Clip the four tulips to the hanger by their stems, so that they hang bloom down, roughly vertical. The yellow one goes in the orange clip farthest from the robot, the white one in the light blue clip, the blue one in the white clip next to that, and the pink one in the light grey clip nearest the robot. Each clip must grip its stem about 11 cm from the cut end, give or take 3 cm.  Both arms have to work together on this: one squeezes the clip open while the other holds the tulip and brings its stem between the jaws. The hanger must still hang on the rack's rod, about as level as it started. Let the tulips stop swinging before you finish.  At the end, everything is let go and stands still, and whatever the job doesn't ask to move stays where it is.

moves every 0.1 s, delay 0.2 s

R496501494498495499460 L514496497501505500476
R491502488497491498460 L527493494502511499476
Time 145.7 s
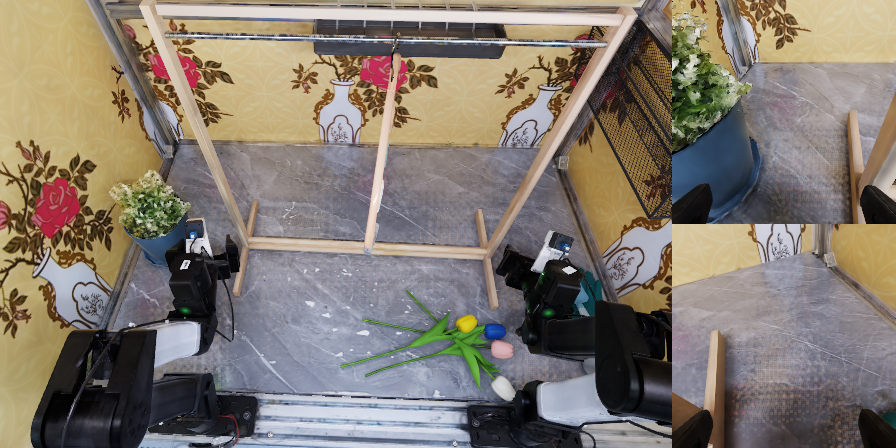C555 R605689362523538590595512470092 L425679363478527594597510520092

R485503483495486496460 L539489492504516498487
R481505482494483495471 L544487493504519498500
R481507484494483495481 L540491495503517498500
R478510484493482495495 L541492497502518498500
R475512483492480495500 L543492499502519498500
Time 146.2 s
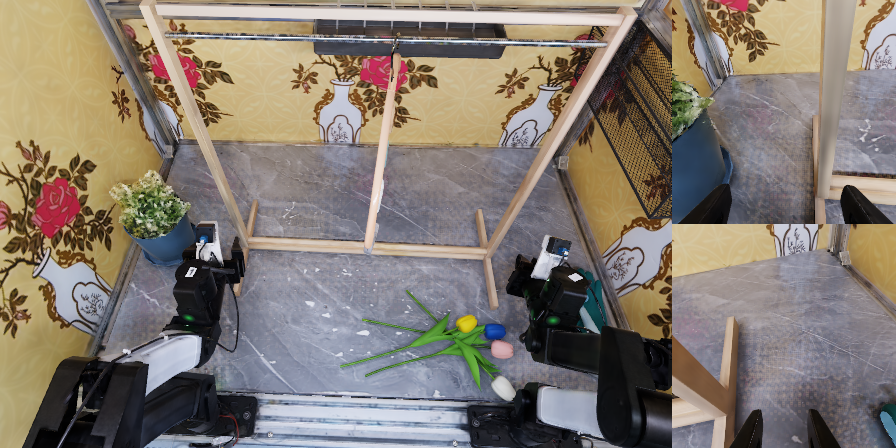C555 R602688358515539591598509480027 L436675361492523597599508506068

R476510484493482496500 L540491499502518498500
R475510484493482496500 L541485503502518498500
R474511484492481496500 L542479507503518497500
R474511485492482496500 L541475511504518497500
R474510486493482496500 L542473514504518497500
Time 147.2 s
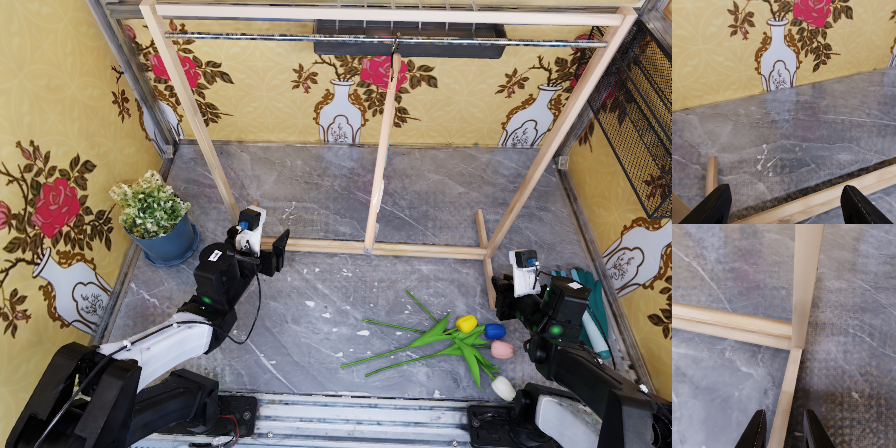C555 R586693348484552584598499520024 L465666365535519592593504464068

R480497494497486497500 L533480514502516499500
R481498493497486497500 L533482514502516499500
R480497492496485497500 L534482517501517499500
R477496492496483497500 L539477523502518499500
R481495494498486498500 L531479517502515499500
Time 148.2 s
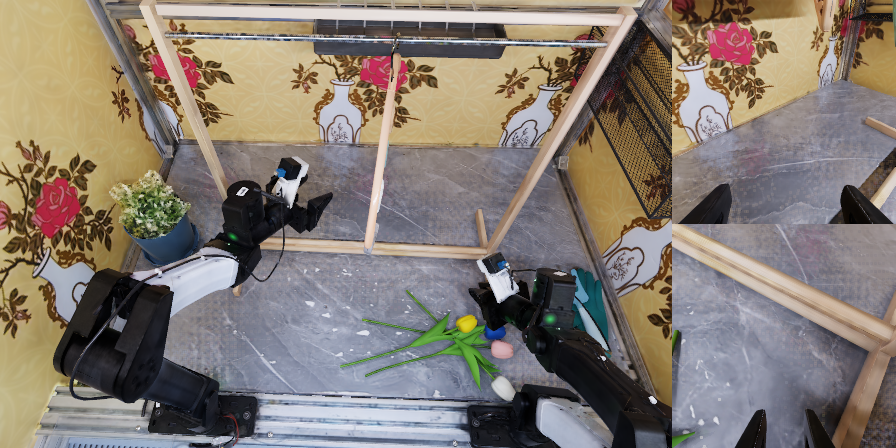C555 R572694342462562568586496551024 L489652381567515573574501432068

R480498488496484498500 L526481518502518499500
R477497487495482498500 L528479524503519498500
R477497487495482498500 L527480521503520498500
R480497488495484498500 L522483517502518498500
R482498488496485499500 L517485514501516498500
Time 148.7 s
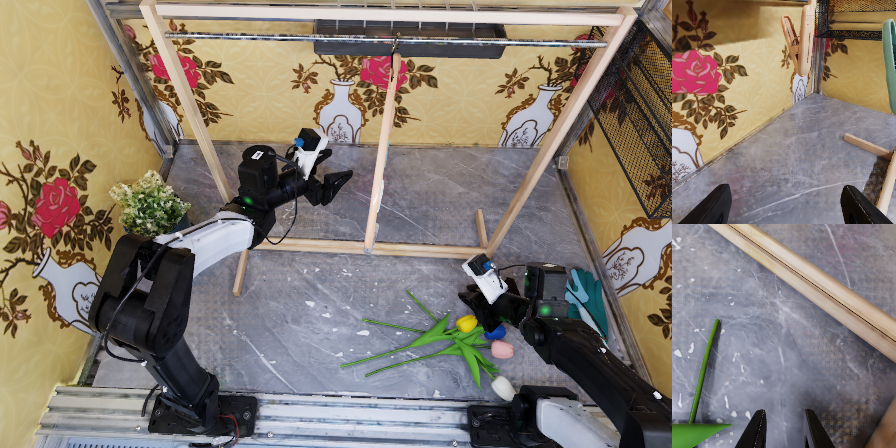C555 R566694340453567558575496566024 L501645390580511559559502419068

R485498489496487499500 L513487511501514499500
R488497491497490500500 L508492506500510499500
R489496493497491501500 L506494505500509499500
R489495493498492501500 L505495506500508499500
R489495494498492501500 L505494508501507499500
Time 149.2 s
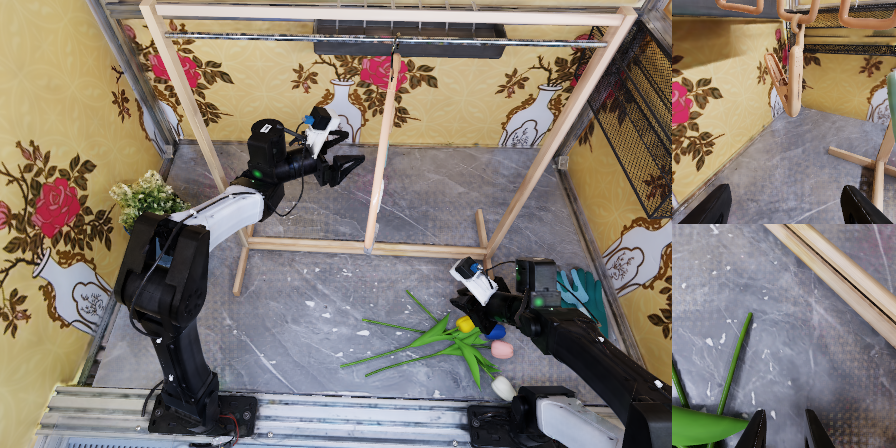C555 R561694337448571548566497575024 L507639395589507545545502411068

R489495494498492501500 L504494508500507499500
R490495495498492501500 L503493507500506499500
R490495494498492501500 L503493507500506499500
R491495494498493501500 L502494506500506499500
R492495495498494502500 L501497505499504499500
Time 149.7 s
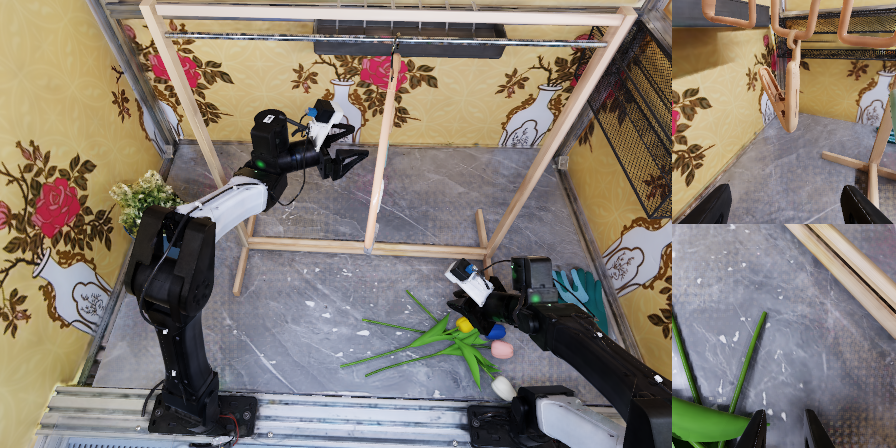C555 R559695335446572544561497579024 L510637397592506538538503408068

R493495497498496502500 L499499504
R494495497499496502500 L499500503
R494494498499497502500 L498500503
R494494498499497502500 L498500504
R495495498499497502500 L498500504
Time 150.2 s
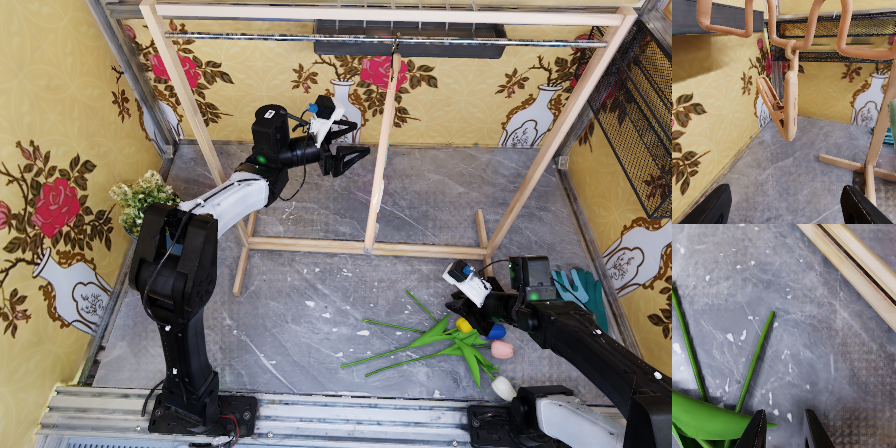C555 R558695335445573541558498581024 L510636398594505535535503406068

R497497498 L498500503
R499500498
hold
hold
hold
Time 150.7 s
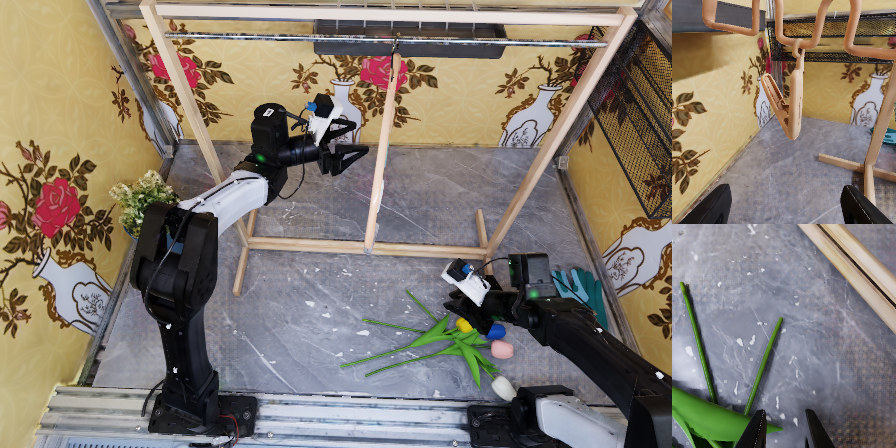C555 R557693334443572539556500583024 L510636399594505534534502406068

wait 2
R495501497499496499500 L503494505501504500500
R490502493498491498500 L505489509501509499500
R483504487496485496500 L506484511502513499500
R479505482495481495500 L506485509501516499500
R478506478493478495500 L506488505499516499500
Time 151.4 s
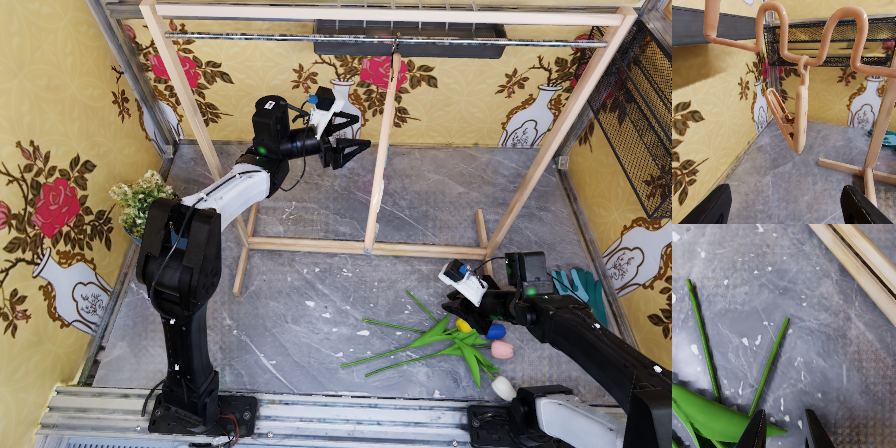C555 R555694333442573535552501586024 L511633401595503530530504405068

R479507476493477494500 L506491501499515499500
R480506475492477494500 L504498497497511500500
R480506473493476495500 L502502496497507500500
R481505473492476495500 L501503496497503500500
R482505472492476495500 L500503498
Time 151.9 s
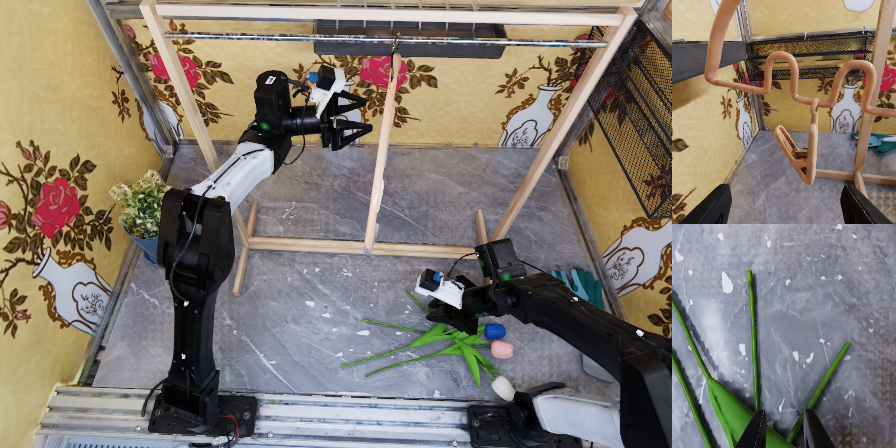C555 R546695327440579512525505597024 L513627405599500514514506401068

R484505472492477495500 L500503499
R487505472492479495500 L500502499
R492505476493483496500 L500502499
R495505478494486496500 L500502500
R497505480494488496500 L500502500
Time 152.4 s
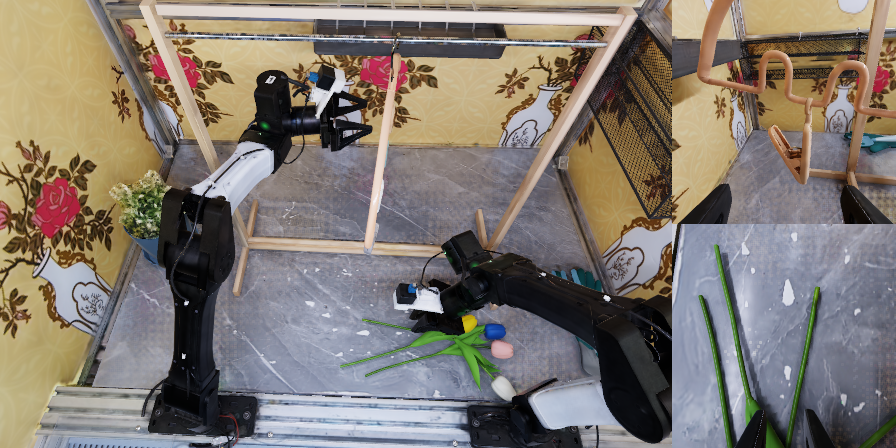C555 R537696321444582489496511599024 L513627404599500512512504401068

R497505481494489496500 L500502500
R498504483494490496500 L500502500
R499504484495491497500
R499504484495492497500
R500504483495492497500
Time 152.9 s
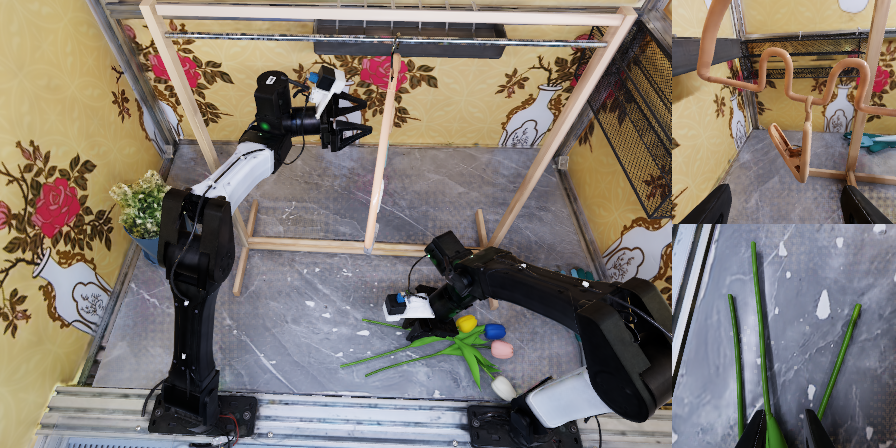C555 R534697317448583478482515597024 L513628404599501512512504401068

R500504485495493497500
R502503488495496497500
R503502490496498497500
R504502491496499498500
R504502491496499498500
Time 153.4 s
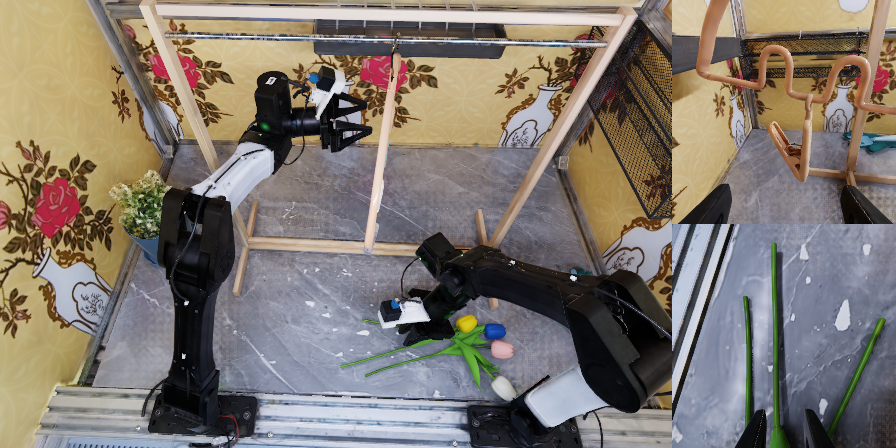C555 R532698314451583472474517595024 L513628404599501512512503401068

R504502492496499498500
R503502493497499498500
R502501494
R501500496
R501500498
